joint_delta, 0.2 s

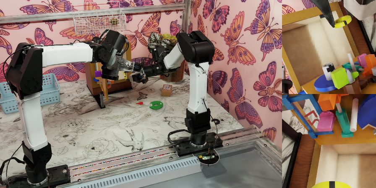R joints 6 99 51 19 -52 -102, 406 -125 161, 45 84 -29, 33 15 93, 35. L joints -61 94 82 -28 -35 75, 307 -43 265, 80 -27 -53, -44 33 -83, 82. Camera -685 148 715, 82 -26 -51, -30 -95 0

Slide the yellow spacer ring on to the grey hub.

R498563543688372534465 L500500500500500500499
